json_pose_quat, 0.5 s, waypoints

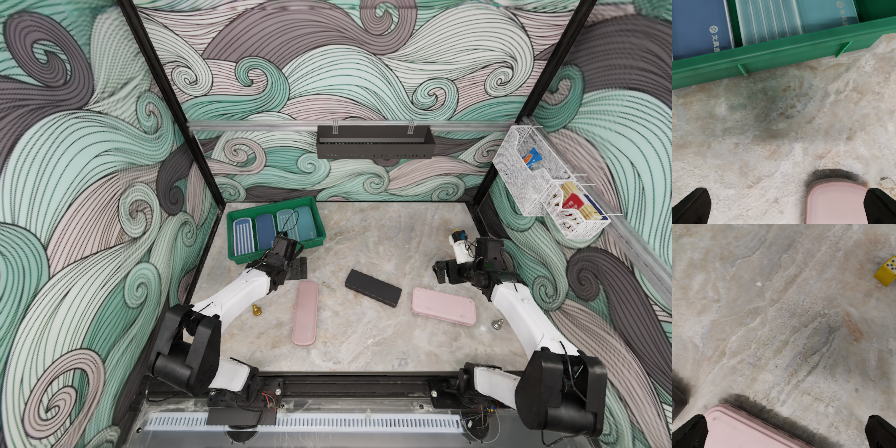R 330 -306 147, 65 13 -75, 18 -98 -1, 94. L 346 219 112, 59 3 -80, 6 -100 1, 93. Camera -128 50 895, 65 1 -76, 1 -100 -1
{"right": {"position": [0.330, -0.306, 0.147], "rotation": [0.037, -0.932, -0.085, -0.350], "gripper": 0.094}, "left": {"position": [0.346, 0.219, 0.112], "rotation": [0.006, -0.949, -0.028, -0.313], "gripper": 0.093}}

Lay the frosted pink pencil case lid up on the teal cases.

{"left": {"position": [0.239, 0.162, 0.084], "rotation": [0.001, -0.946, 0.004, -0.323]}}
